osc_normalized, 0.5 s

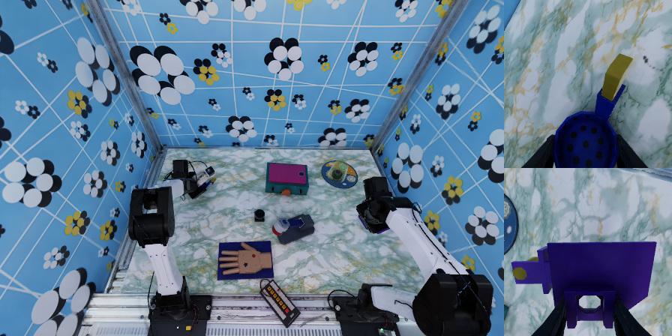R 266 -359 127, 31 -30 -90, -91 -37 -19, 44. L 480 311 35, 59 -19 -79, -70 -60 -38, 55. Camera -119 67 883, 64 0 -77, 1 -100 0

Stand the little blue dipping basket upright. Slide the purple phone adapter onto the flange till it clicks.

[-0.054, 0.276, 0.141, -0.098, -0.170, 0.538, 0.20, -0.124, 0.234, -0.036, -0.454, -0.117, 0.336, -0.06]
